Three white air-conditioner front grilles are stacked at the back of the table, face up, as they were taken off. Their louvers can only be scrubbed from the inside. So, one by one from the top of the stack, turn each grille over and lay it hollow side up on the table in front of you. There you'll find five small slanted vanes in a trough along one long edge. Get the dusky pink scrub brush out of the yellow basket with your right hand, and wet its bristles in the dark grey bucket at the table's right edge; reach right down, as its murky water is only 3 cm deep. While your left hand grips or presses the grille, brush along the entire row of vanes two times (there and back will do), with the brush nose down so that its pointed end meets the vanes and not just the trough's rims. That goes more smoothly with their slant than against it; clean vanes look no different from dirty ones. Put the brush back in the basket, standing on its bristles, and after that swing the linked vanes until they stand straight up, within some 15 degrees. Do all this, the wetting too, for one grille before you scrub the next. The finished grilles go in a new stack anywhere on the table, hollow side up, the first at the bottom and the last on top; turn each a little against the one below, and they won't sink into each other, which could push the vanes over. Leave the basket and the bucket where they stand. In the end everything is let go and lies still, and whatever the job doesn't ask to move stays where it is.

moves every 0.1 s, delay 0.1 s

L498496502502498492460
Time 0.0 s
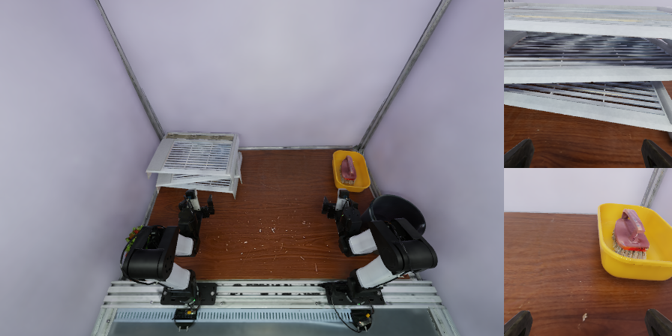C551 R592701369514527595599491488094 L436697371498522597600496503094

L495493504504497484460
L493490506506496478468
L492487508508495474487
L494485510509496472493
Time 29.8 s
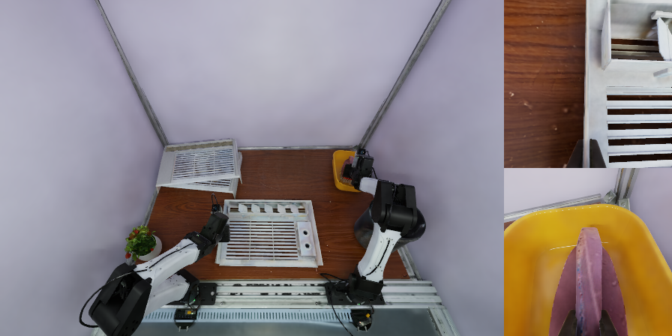C551 R625706415524560576595499470018 L463715340510581557599490497006

R499432496
R499438497504500499490
R499439494503500499490
R499444489
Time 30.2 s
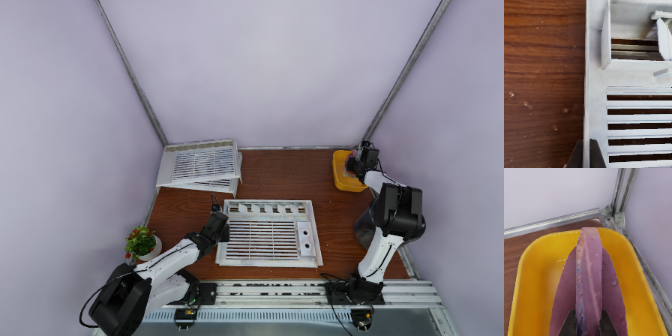C551 R625691416525558577595500470018 L463715341510581557599490497006

R499442486
R499448487
R498447480501500500490
R498449472499500500490
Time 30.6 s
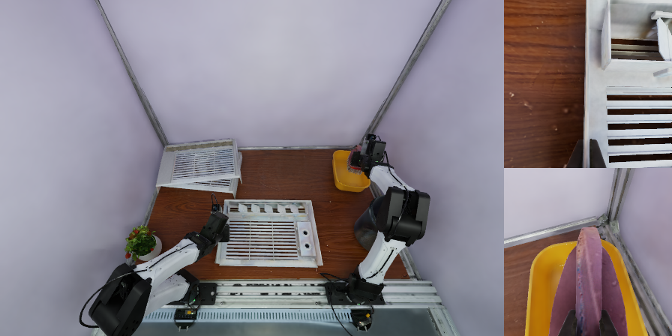C551 R626682413525560576595499469018 L462715341510581557599490496006

R498448465498499501490
R498453472
R498454470500499500490
R496458466498499500490
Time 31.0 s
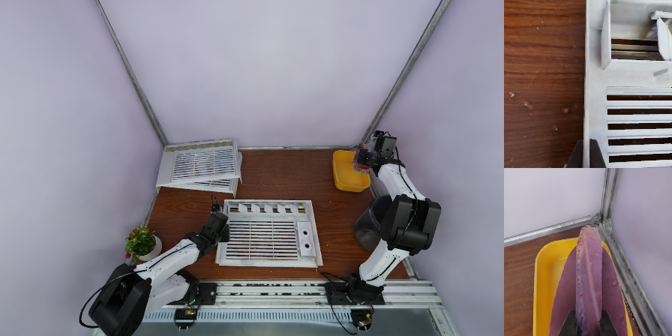C551 R627671405525563574595500468018 L462715341511581557599490496006

R496458460497498501490
R496461466
R496459465499498500490
R495461463498498500490
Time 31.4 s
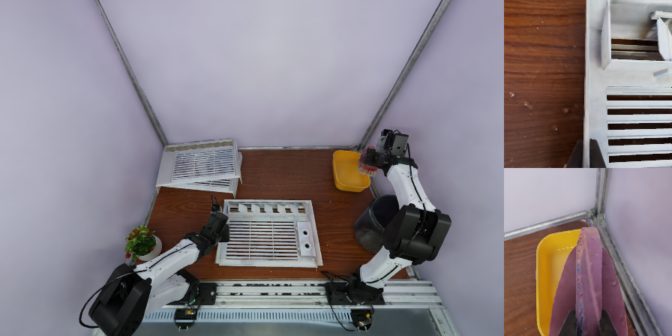C551 R628665397525566571594500467018 L462715341511581557599490496006

R495461457496498501490
R495466464498498501490
R495468461497498501490
R493472457496498501490
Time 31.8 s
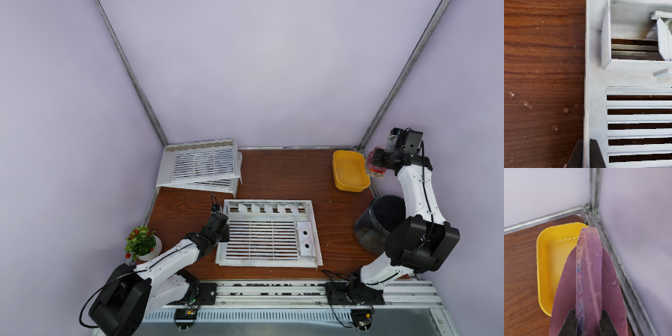C551 R629657388524569568594500466018 L462715341511581557599490496006

R494473451495498501490
R493475460497498501490
R492476458497497501490
R492480456496497501490
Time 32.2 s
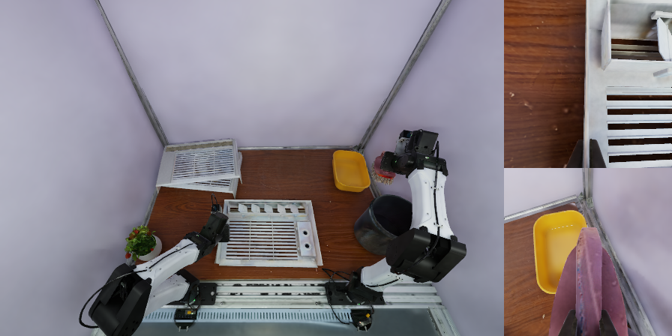C551 R630651376523573564594500466018 L462715341511581557599490496006

R493483449495497502490
R492484459497497501490
R490485458497497501490
R489488457496496501490
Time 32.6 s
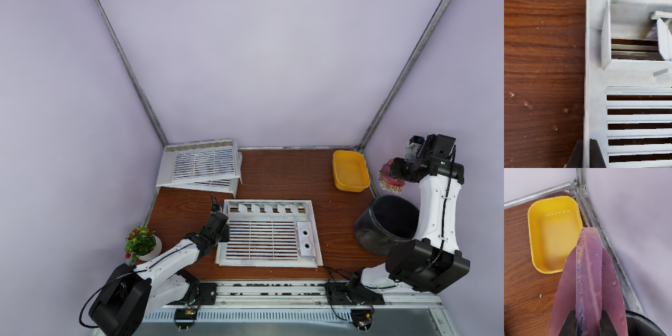C551 R631649364522577560594500465018 L462715341511581557599490496006

R491490450495496502490
R491490460496497501490
R489492459496496501490
R488493458495496502490
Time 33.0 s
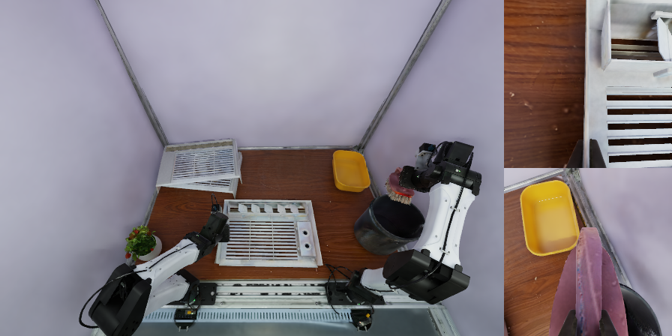C551 R632648353522580556593500463018 L462715341511581557599490496006

R489494453495496503490
R489493460496496502490
R486493466497495501490
R485494471498494501490
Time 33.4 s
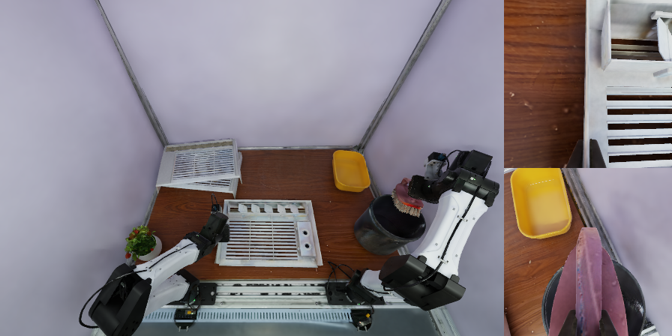C551 R633647341521584551593500463018 L462715341511581557599490496006

R486494473498495502490
R486494475498496502490
R485494480499495502490
R485495482499495501490
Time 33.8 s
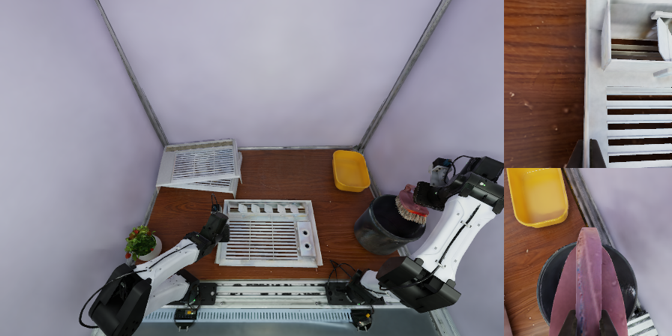C551 R634647335519586548593500463018 L462715341511581557599490497006

R486494484500496501490
R486494485500496501490
R486494485500497501490
R486494485500497501490
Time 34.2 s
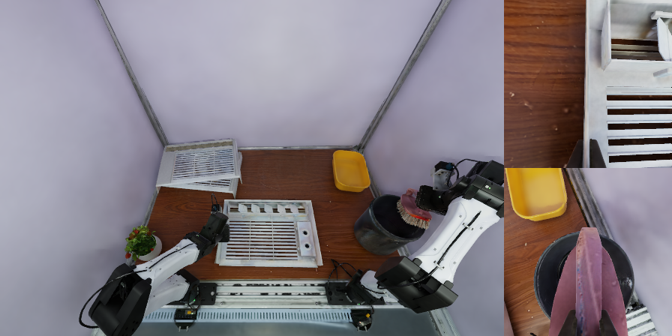C551 R634648331519587546593500464018 L462715341511581557599490497006

R486493488501496501490
R486493492501496501490
R485494495502496500490
R485495496502497501490
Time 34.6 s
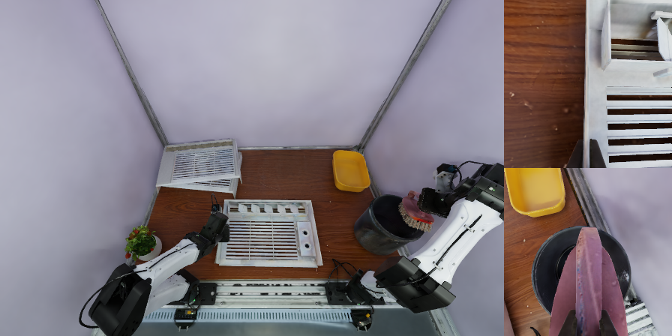C551 R634647329518587546593499464018 L462715341511581557599490497006

R486495496502497501490
R486496496501497501490
R488497496
R492498497
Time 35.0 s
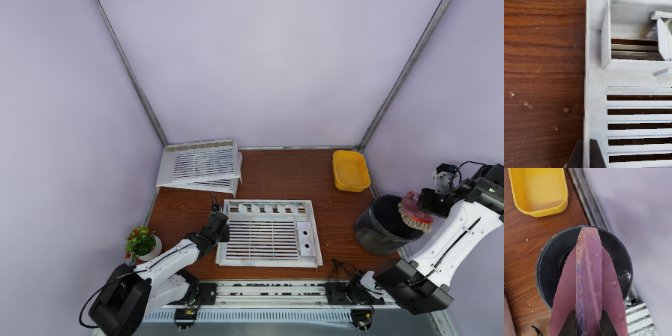C551 R632646329518586547594500465018 L462715341511581557599490497006

R496500499
hold
hold
hold
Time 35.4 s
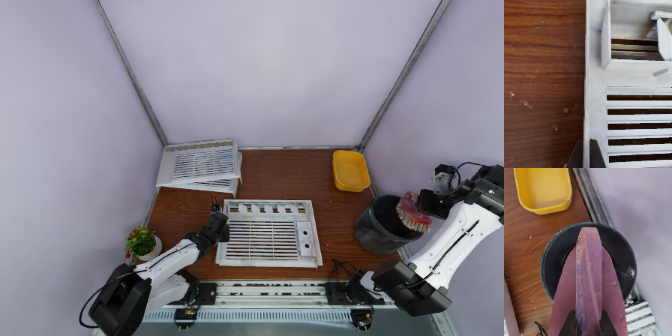C551 R630646328517587547594500466018 L462715341511581557599490497006

hold
R503513506496500501490
R505527512491500503490
R508536514488500504490
R514545515486502505490
R517547514485503504490
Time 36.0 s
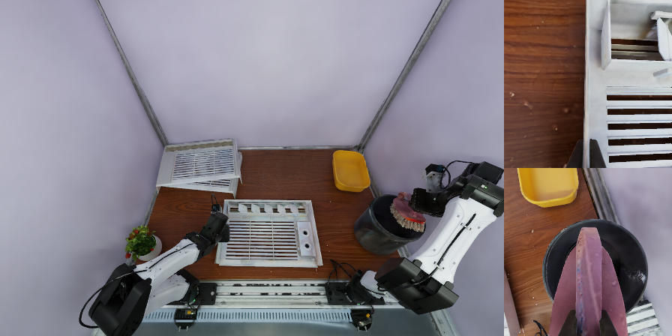C551 R630653332510591540595502470018 L462715341511581557599490497006

R515542512487504502490
R513544510489504501490
R512546507491504500490
R511544504492503500490
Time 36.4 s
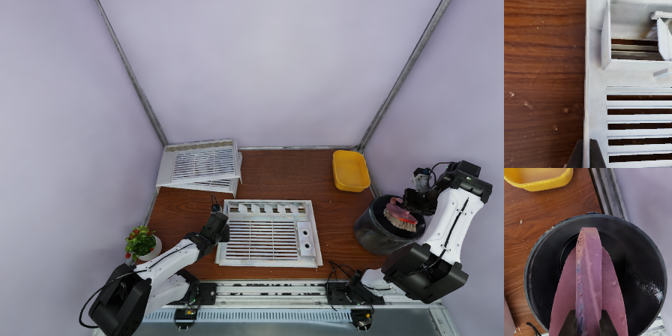C551 R631666335506595530595503470018 L462715341511581557599490497006

R510546503494503499490
R510545502496503498490
R508544501498503498490
R508528501499503497490
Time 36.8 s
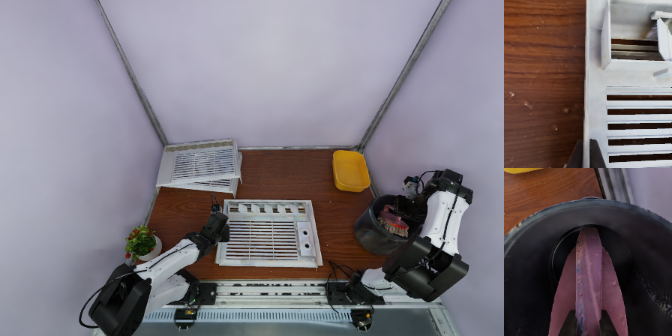C551 R632680336504597525595504470018 L462715341511581557599490497006

R508521502501503496490
R507518501501502496490
R505521499500502497490
R504519497499502497490
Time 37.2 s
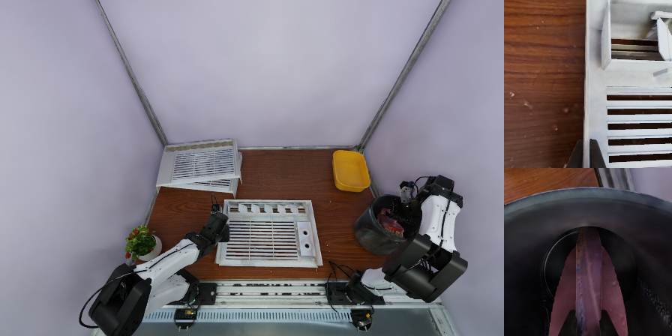C551 R633687336505597526595503469018 L462715341511581557599490497006

R504515498499502497490
R504513498499502497490
R503512497499502497490
R503513496499502498490
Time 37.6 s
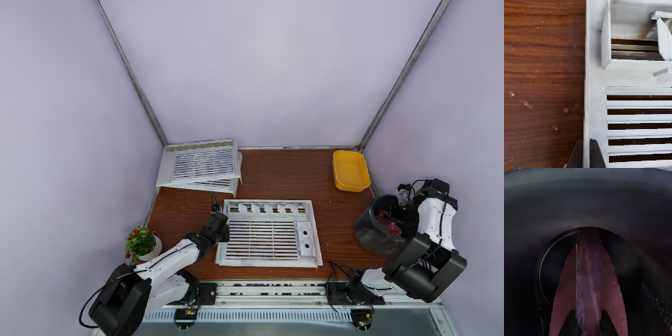C551 R633690337506596526595503469018 L462715341511581557599490497006

R502513496498502498490
R502511496498502498490
R502508496498502498490
R502507495498502498490
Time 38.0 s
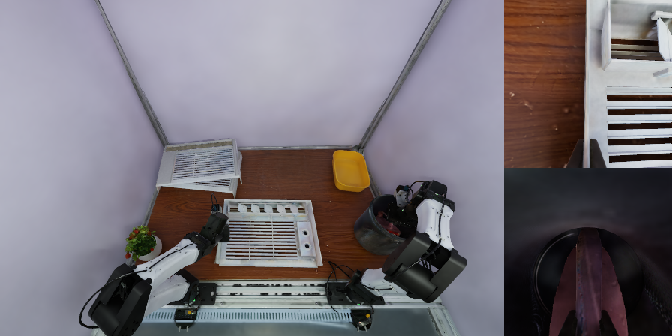C551 R633692337506596527595503469018 L462715341511581557599490497006

R502506495498502499490
R501506495498502499490
R501505495498502499490
R501505495498502499490
R501504495498502499490
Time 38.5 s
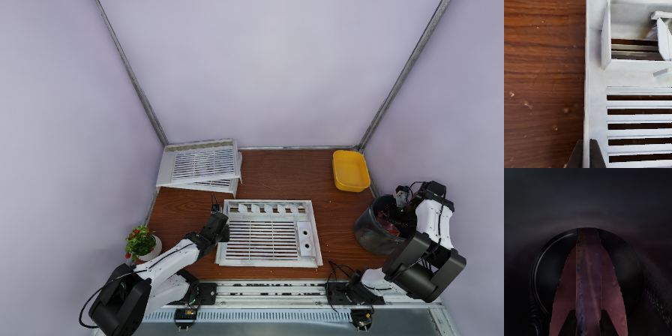C551 R633693337506596526595502469018 L462715341511581557599490497006

R501502497
R501501498
hold
hold
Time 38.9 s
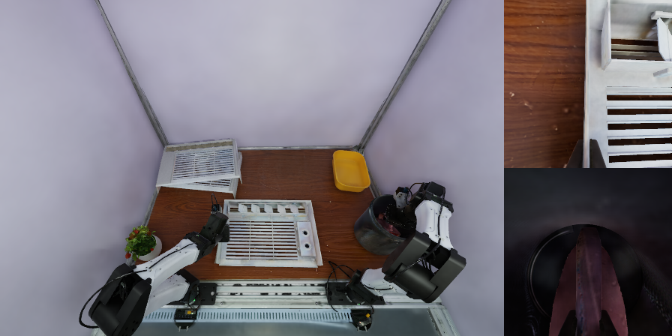C551 R634694336508597525595501468018 L462715341511581557599490497006

hold
hold
R500477500
R499453501
R500431501
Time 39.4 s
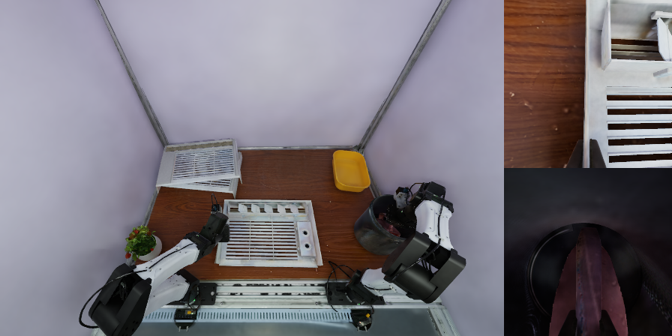C551 R634691336507597525595501468018 L462715341511581557599490497006

R499423500501500500490
R493430490504500500490
R491436484508500499490
R486440478513499498490
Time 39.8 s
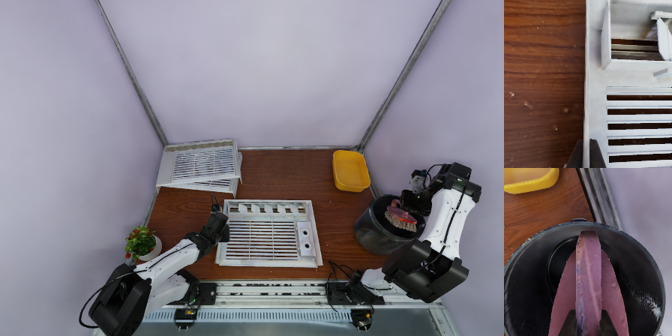C551 R635664337513594532594498467018 L462715341511581557599490497006

R484436474518498496490
R472446483516495497490
R462460493512493499490
R462478502507492501490
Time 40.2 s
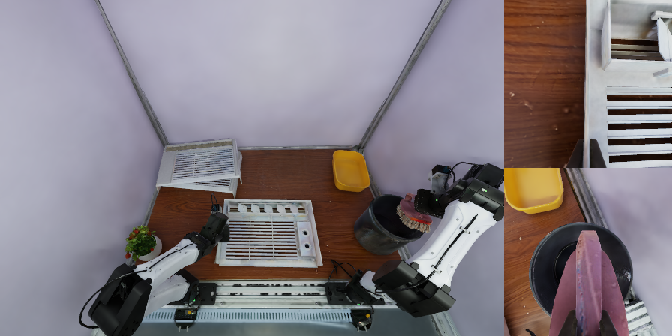C551 R629646329521586547594496466018 L462715341511581557599490497006

R461491508502492504490
R460496511500494504490
R466498510499496503490
R467498508498499502490
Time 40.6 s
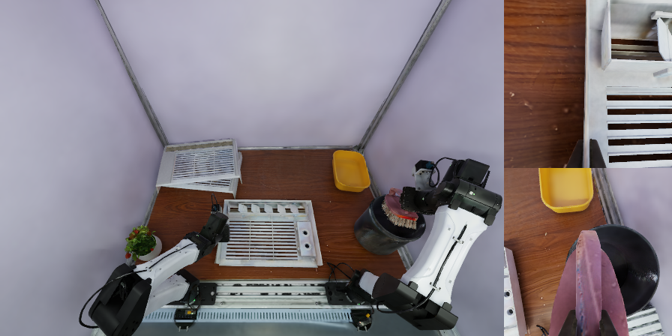C551 R615645333512586550597499478018 L462715341511581557599490497006

R468499507497500501490
R474500506497501501490
R475500506497502501490
R472500507497502501490
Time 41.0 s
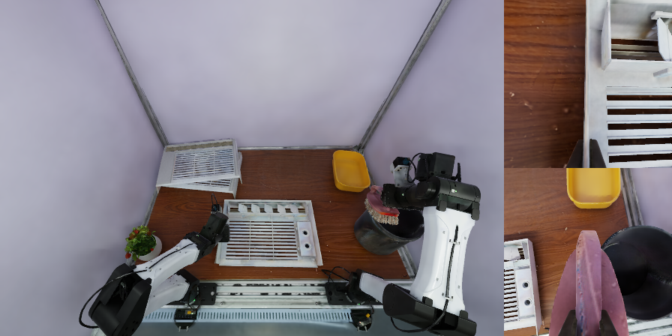C551 R604645335509588547598499482018 L462715341511581557599490497006

R476499507
R475500509498502501490
R474502511498502500490
R473502512498501500490
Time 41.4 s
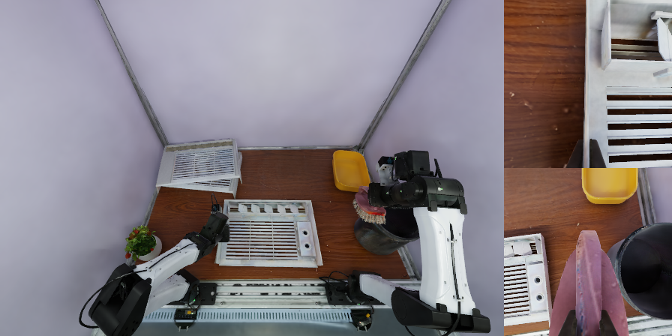C551 R593646337506589545599500487018 L462715341511581557599490497006

R471504513497501500490
R471506514497502500490
R466507515497501500490
R465509515498501500490
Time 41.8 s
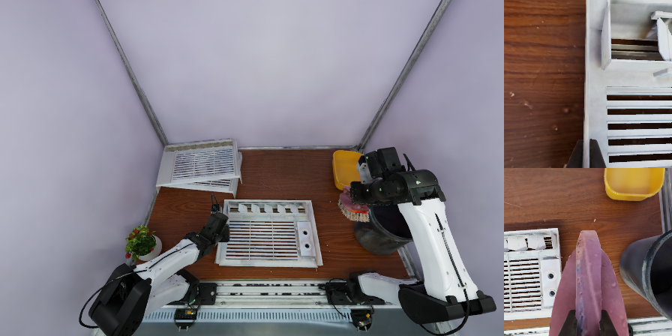C551 R580650339502591541600500493018 L462715341511581557599490497006

R465510516499501500490
R465511518499500500490
R476508517
R474510518500501499490
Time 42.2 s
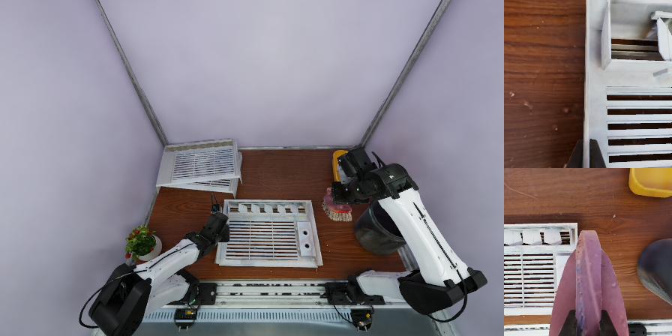C551 R570653341500593538600501497018 L462715341511581557599490497006

R470511518500500499490
R462514518499498500490
R472511517
R472509518501500500490
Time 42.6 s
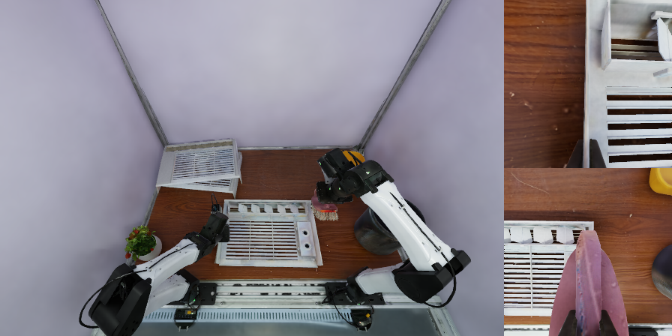C551 R558659344499594534600500501018 L462715341511581557599490497006

R468509517501499500490
R462511518500498500490
R468509517500498500490
R474506517
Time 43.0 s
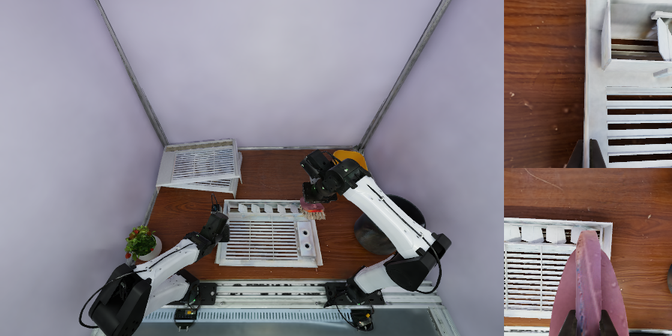C551 R550662346499595531600500504018 L462715341511581557599490497006

R478503514502499501490
R478502513
R480504513501499501490
R482503512
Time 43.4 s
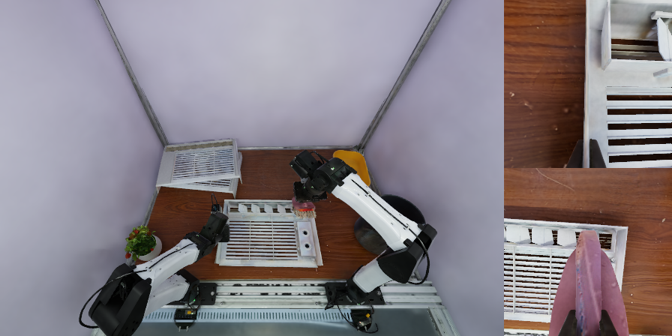C551 R543665349497595531600501505018 L462715341511581557599490497006

R485503511500499500490
R486502509
R486502509
R486502508
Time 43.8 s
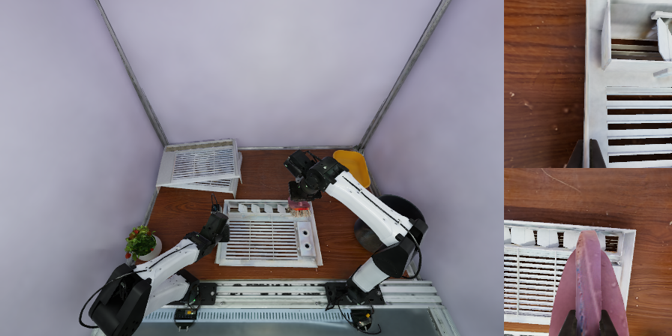C551 R540666350497595530600501506018 L462715341511581557599490497006

R486502508500499500490
R489501508
R493501507
R495500506
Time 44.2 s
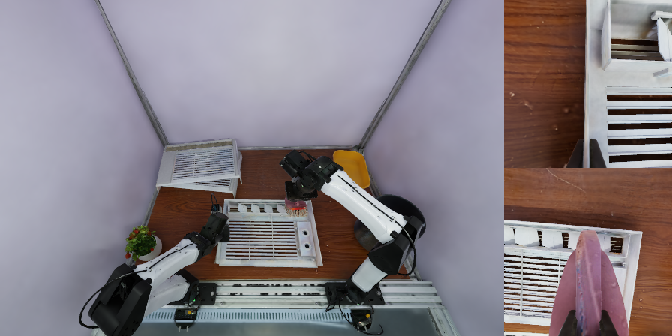C551 R537667351497595530600501507018 L462715341510581557599490497006

R495500505
R495500505
R495500505
R496500505
R497501503
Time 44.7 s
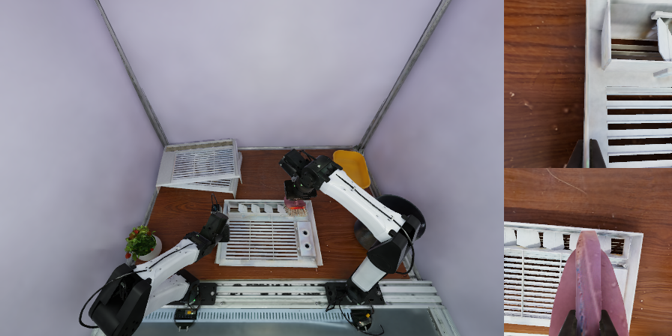C551 R536667352497595530600501507018 L462715341510581557599490497006

hold
hold
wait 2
R505509500503507496490
R509519500505514492490
